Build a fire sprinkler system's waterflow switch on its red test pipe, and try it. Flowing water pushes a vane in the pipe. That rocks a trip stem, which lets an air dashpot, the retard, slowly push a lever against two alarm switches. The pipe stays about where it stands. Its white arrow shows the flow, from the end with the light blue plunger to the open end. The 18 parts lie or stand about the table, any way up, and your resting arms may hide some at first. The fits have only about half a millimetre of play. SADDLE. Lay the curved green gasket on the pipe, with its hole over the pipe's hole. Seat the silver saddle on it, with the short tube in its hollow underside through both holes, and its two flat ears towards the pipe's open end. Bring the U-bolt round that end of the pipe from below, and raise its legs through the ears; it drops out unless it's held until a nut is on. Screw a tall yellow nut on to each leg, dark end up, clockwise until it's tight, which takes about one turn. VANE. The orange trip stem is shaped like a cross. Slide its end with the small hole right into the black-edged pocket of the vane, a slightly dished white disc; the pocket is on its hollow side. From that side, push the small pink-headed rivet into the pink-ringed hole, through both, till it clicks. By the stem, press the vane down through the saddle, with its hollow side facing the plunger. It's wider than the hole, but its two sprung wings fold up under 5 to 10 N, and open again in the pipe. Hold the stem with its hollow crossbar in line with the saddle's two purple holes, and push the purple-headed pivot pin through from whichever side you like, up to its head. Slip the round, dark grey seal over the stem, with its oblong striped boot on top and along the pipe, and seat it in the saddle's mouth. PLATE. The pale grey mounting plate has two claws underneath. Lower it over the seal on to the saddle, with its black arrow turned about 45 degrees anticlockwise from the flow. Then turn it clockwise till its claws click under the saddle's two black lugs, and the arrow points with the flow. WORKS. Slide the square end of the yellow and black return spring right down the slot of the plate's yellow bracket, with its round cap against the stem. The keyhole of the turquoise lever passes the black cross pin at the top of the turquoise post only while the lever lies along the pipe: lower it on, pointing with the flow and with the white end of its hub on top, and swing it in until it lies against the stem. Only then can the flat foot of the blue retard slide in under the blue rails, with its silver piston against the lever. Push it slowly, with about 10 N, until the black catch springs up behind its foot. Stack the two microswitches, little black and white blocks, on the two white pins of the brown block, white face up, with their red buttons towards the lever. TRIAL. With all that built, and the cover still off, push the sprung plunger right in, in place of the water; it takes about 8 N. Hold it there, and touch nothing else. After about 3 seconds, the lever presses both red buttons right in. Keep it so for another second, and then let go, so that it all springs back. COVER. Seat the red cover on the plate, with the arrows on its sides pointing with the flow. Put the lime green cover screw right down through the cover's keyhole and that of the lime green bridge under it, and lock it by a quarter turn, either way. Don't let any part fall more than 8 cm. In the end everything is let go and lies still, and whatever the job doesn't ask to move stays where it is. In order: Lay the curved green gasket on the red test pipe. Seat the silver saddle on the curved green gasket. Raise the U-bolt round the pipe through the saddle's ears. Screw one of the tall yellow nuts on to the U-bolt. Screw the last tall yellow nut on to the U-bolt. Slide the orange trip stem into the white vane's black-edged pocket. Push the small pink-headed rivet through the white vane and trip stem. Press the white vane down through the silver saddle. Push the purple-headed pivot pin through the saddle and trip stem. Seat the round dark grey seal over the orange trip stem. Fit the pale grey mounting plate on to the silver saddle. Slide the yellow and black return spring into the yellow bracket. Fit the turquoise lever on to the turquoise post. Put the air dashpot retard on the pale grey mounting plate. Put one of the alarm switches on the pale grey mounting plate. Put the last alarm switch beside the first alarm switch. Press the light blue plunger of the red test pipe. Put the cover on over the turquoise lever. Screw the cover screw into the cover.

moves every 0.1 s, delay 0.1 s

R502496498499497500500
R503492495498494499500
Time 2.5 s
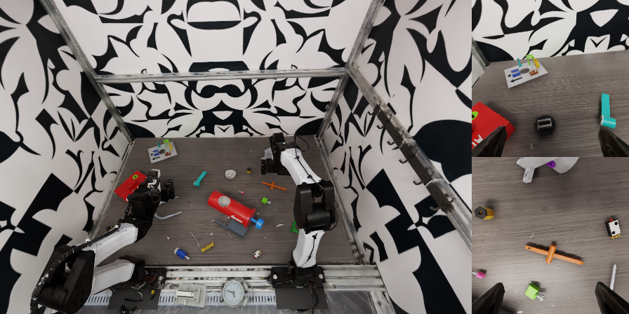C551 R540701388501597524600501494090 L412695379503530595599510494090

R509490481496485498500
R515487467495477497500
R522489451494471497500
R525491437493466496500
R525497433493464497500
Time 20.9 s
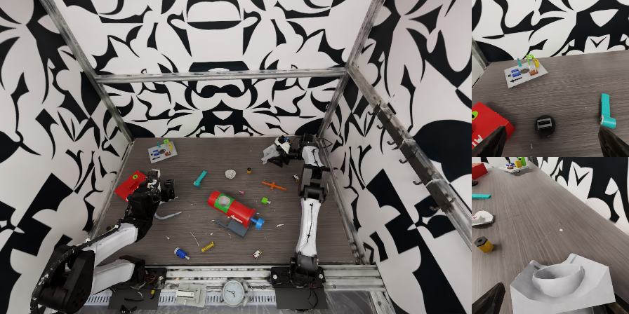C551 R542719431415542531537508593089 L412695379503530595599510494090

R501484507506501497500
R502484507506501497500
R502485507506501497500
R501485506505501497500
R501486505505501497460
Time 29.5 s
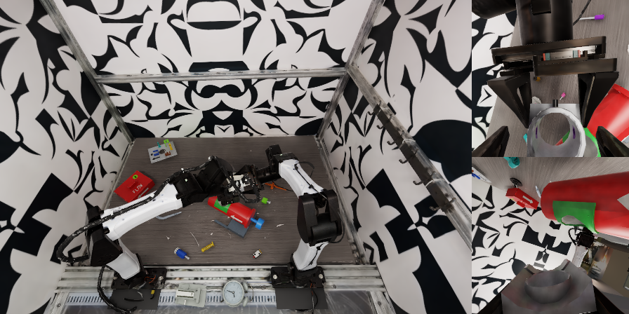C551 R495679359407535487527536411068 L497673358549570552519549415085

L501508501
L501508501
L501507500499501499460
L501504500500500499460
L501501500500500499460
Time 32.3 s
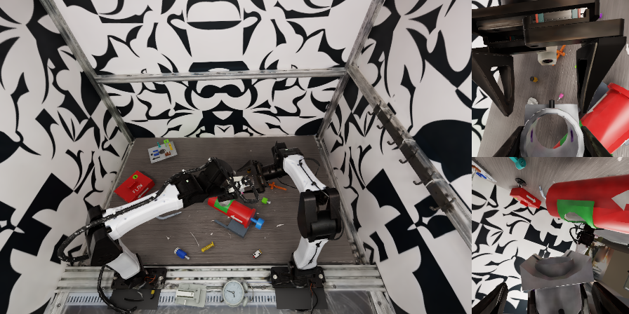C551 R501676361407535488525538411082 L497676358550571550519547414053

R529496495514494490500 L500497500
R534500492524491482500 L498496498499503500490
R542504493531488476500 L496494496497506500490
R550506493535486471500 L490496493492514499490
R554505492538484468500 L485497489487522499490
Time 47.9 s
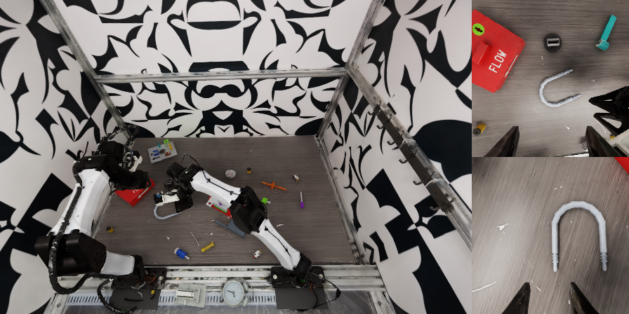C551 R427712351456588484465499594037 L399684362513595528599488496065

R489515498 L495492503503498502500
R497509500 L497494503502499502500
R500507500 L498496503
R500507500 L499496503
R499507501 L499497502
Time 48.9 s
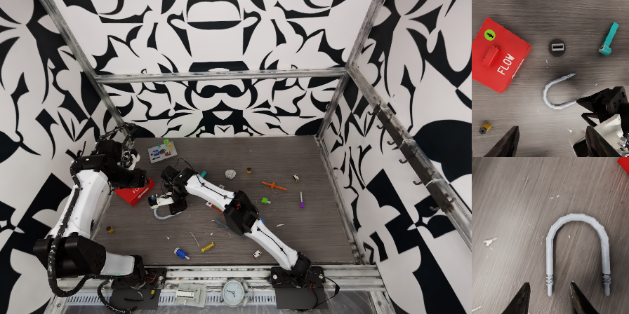C551 R422716351456588483465500594037 L397682363510594532600491498065

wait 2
R498506500
R496512499
R494519499
R493524499
R494524498
R493520497
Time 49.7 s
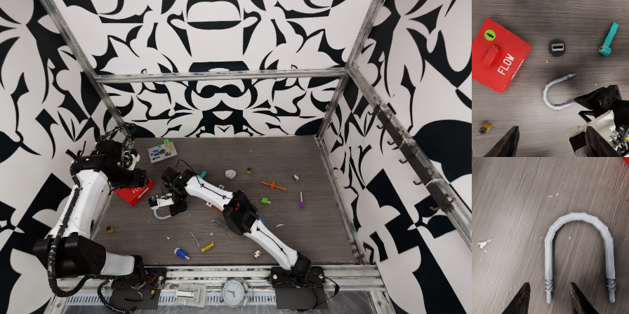C551 R421720351456588483465501594037 L397682363510594532600491498065

R493515496
R492512497
R494511497
R495513497
R496514497
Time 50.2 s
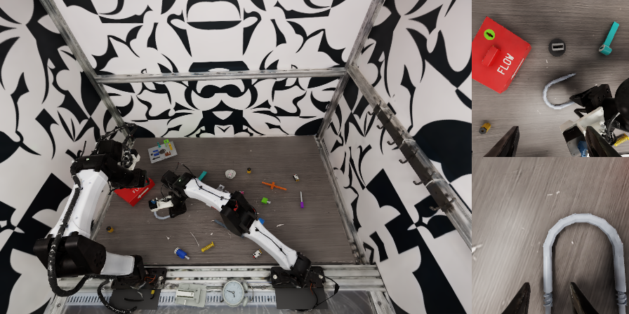C551 R419724350455588483465501594037 L397682363510594531600490498065

R496515497
R497513497
R497510497
R498508497
R498506498
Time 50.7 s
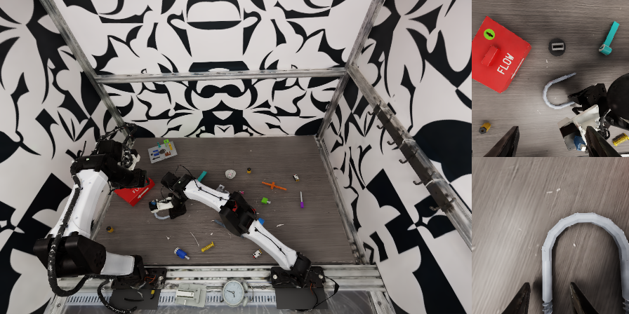C551 R419726350455588482465501594037 L397682363510595531600490498065

R498506498
R498506497
R499505498500500500463
R500504498500500499463
R500501500500500500485
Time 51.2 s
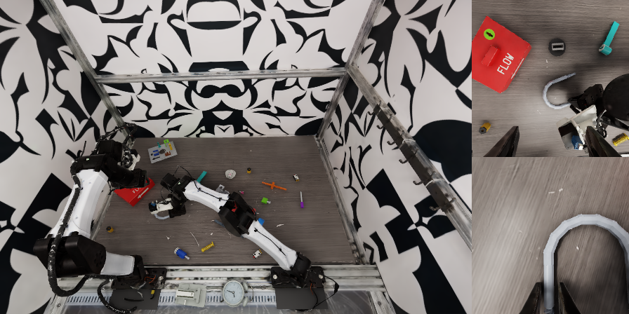C551 R418728349456588482465501594012 L397682363510595531600490498065

R500500501501500500492
R500501501501500500492
R500500501501500500492
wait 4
R501494501
R501488501
R509480502
R516471503
R529460504500502499492
R539448505
R541435514497513500492
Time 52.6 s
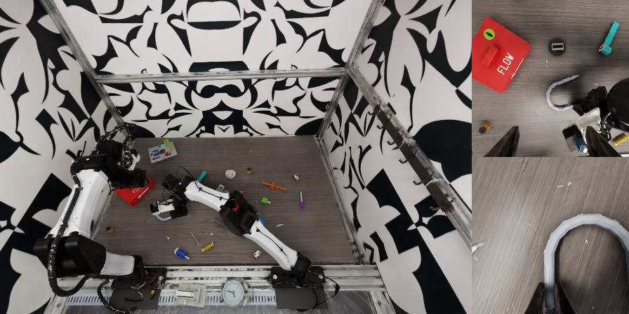C551 R422727347458589480465504594010 L397682363510595531600490498065

R537424525496523501492
R533419531493533502492 L503495499
R535423529489540500492 L506489498
R538430523486543499492 L518484493502500501500
R540435520484545498492 L530483488502500502500
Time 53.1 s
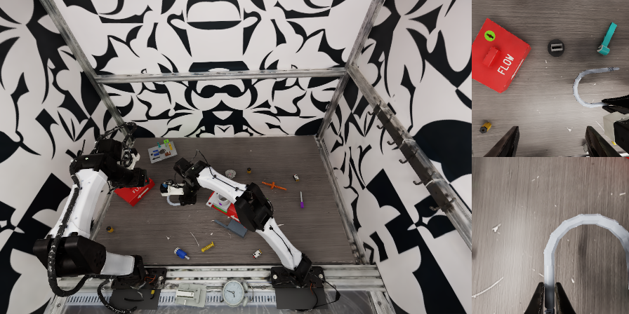C551 R436707356455588486496513599009 L398680363510594532599490497065

R541439517483546499492 L542486481511503509495
R541439517483546500492 L546484477521503516495
R542440515483547500492 L546486477531502519494
R542441513484547501492 L542487484537499518500
R542443510484547502492 L539489495542494512494
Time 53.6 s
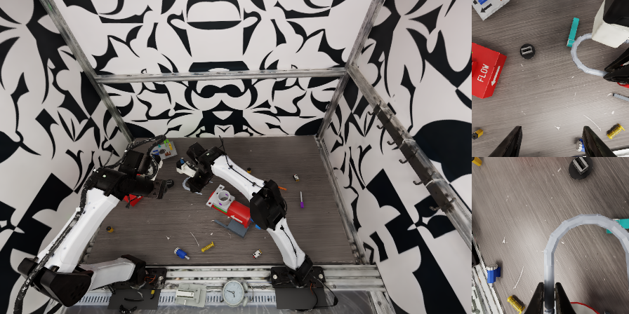C551 R450692363453588493549532581010 L422676352506589546597505476058

R542444508485547503492 L540489500546491507500
R544447506485547504492 L543485502549488498495
R544450505485547505492 L547480501552486490500
R545454502484548505492 L544476502549485481500
R544455501485548506492 L542475501545485475500
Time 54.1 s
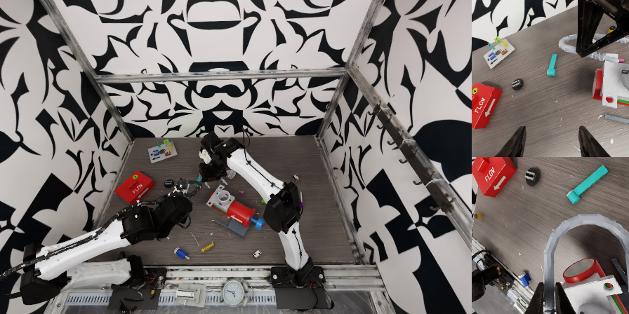C551 R464679365451587502582545535009 L446677345506558581593527474051

R544457498485547507492 L535475502538485472495
R544459497486547507492 L531476500532487471495
R544461495486547508492 L526477498526489472500
R543463494486548509492 L523478497521490473500
R543467492486548510492 L520481496517491475500
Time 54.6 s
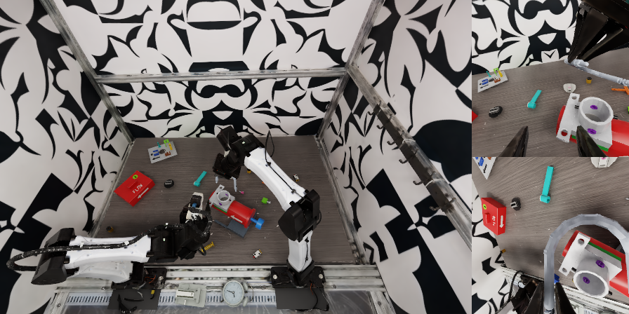C551 R478670364450586511583551477009 L463674344511522597598512486046

R542468491487548510492 L518483495514492476500
R541471490487547511492 L515487494512494477500
R540472489488547511492 L514488494510494477500
R536475490489543511492 L515489493508495476500
R532477491491539510492 L516489493507496475500
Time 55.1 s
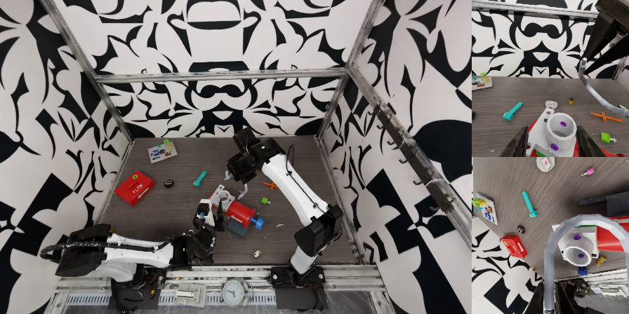C551 R491664359452585521551547428010 L475672342511504599599492489046

R527477497495529508492 L521489492505497472500
R524477502498520505492 L526487491504497468500
R514481505501511503492 L535487490501498464500
R504484504503506501492 L542491490499499462500
R500485503504504501492 L541494496498498470500
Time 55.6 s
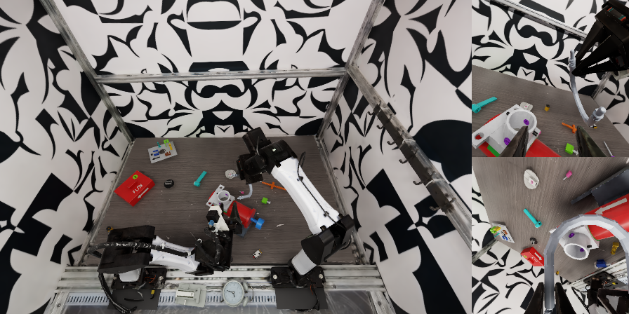C551 R497661358453584527525542413010 L489671339510496599593464489046

R502486503504503501492 L540498501498498479500
R503485503504503501492 L527503507498498489500
R503485504505502501492 L516505511499498495500
R503485504505502500492 L506506509
R503485504505502500492 L502507508
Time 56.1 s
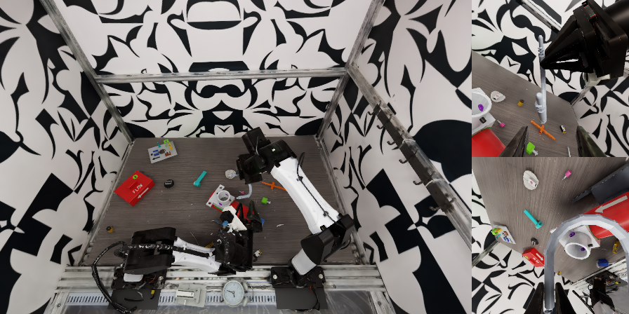C551 R496661359453584527523542412010 L503669339508495600582444490046

R503487503504501500492 L500507504
R503493500 L500506502
R503498499 L500506502
R502500498 L500506502
R502499499 L500505502
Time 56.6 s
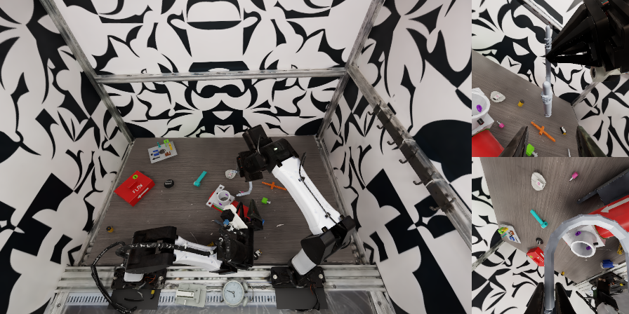C551 R497658360454583531522545413010 L503670340507495600582443491046

L500504502
L500502501
hold
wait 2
L500501504
L501502508499501500500
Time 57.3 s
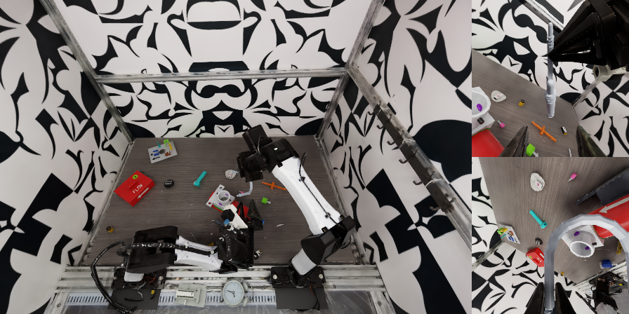C551 R497658359454583531522544413010 L503671341507495600582444492046

L501502512
L501500513498501500500
L500496509
L500491507
L499486506500501496500
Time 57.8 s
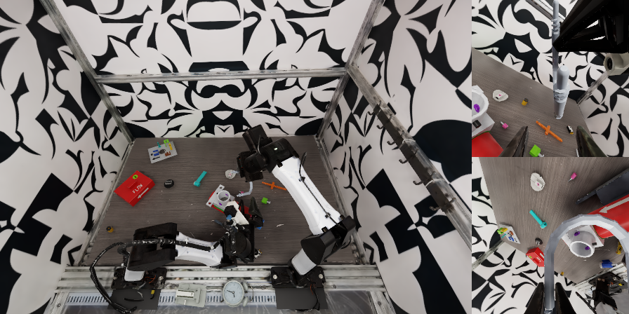C551 R497658359454583531523545413010 L504675345507497600585447493046

L498483507500501495500
L497481508500501494500
L497479508500501494500
L497478505501500494500
L497477502501500493500
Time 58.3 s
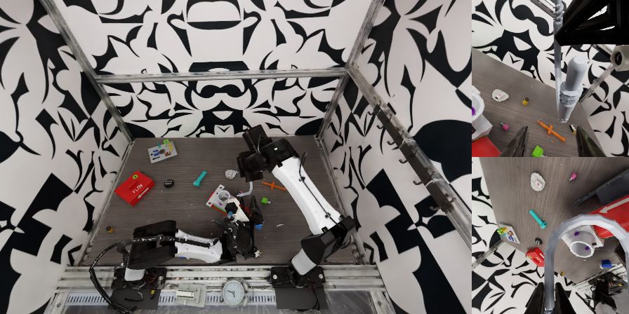C551 R497658359454583531523545413010 L504677348508499600586449492046

L498477500501500493500
L498478499501500493500
L497478499501500493500
L497478500501500493500
L497480500501500494500
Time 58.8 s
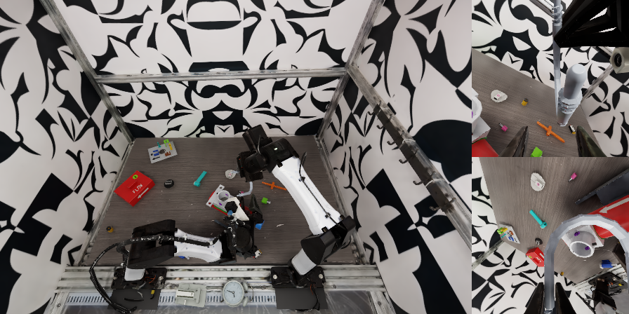C551 R497658359454583531523545413010 L504676349509499600585448492046

L498485500501500495460
L499494500500500498460
L500500500500500500474
L500502500500500501491
L500502500500500501491
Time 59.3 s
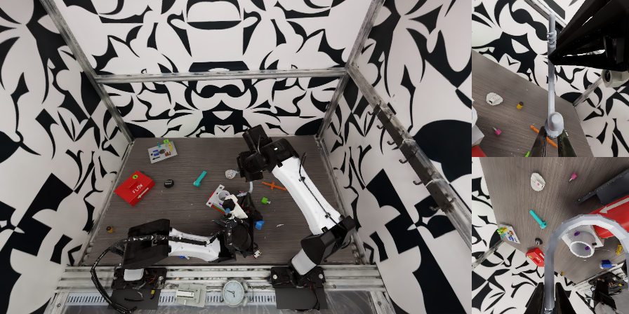C551 R497658359454583531523545414010 L504671349508497600582444492010

L500502500500500500491
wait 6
R500500500500500501516
R500500500500500500516
R500500500500500500513
hold
R499502500 L500502500
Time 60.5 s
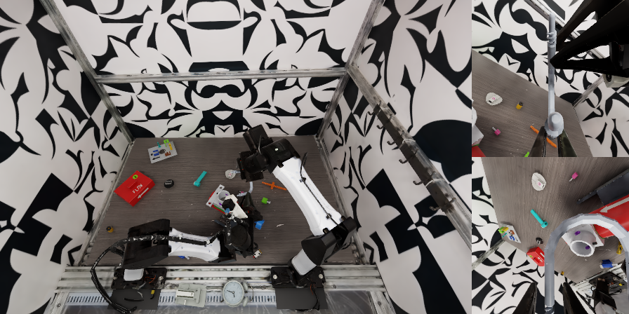C551 R497657359454583532523545414024 L504671349508497600582443492010

R499502500 L500502500
R502499499 L500502500
R505495499 L500502500
R507491497
R508489494 L500502500
R512486490 L500502500
R515483487497500498500 L500502500
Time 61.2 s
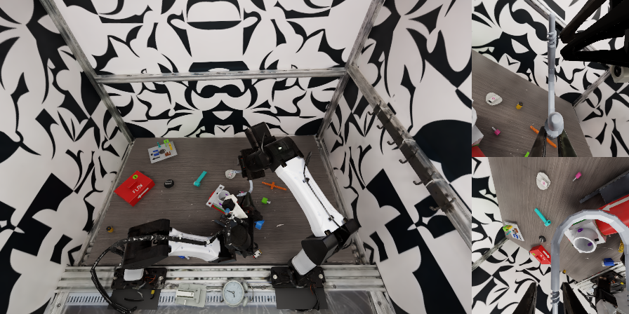C551 R498653359453581534522548415024 L504671349508497600582443492010

R517486488499497495500
R518494489500493492500
R529512492504486484500 L498498497
R540522496508480479500 L495494495500500501491
R551532499511475475500 L484483503502499503491
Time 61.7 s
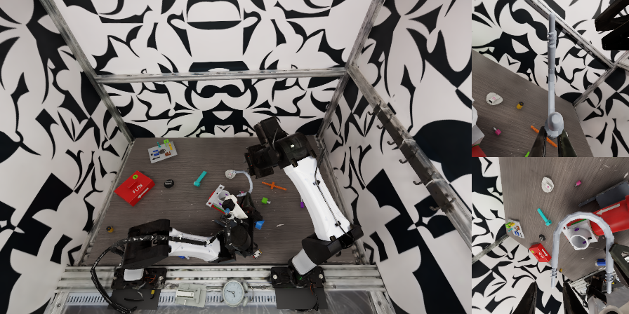C551 R505646356455582535530551420024 L504672349508497600582444492010

R557535500513471473500 L473471513503499503491
R557537503513468472500 L460460526504500505491
R555537507513466472500 L452452538506501505491
R553538510512465472500 L448461542506504511491
R553539510510464472500 L451475541505507517491
